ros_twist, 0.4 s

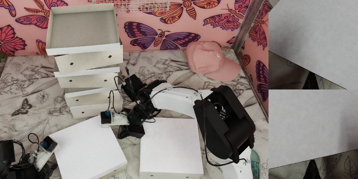R 277 37 47, -21 50 -84, 97 20 -13, 0. L 165 250 49, 50 -44 -75, -63 -77 3, 0. Camera -117 1 803, 62 -1 -78, 0 -100 1

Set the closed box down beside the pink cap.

right_twist: {linear: {x: -0.022, y: 0.040, z: 0.010}, angular: {x: 0.03, y: 0.02, z: 0.01}}
right_gripper: {position: 0.000}
left_twist: {linear: {x: 0.012, y: -0.017, z: 0.006}, angular: {x: -0.03, y: -0.02, z: 0.01}}
left_gripper: {position: 0.000}
